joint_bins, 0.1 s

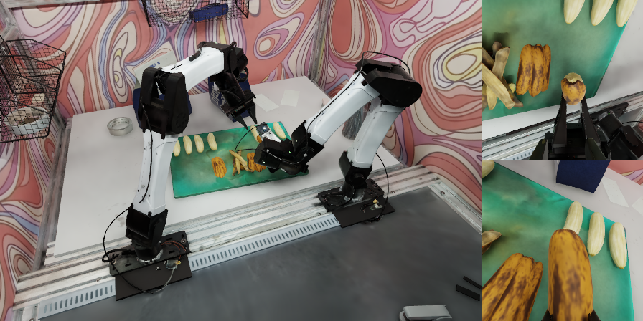R joints 73 82 28 -13 60 39, 209 -124 67, 88 -7 -46, 12 -92 38, 24. L joints -46 121 117 -76 24 -51, 258 -65 159, -19 -41 -89, 9 -91 40, 30. Camera -475 210 709, 70 -23 -67, -32 -95 -1

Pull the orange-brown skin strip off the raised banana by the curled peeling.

129 130 129 130 129 127 63 128 128 129 128 128 128 84
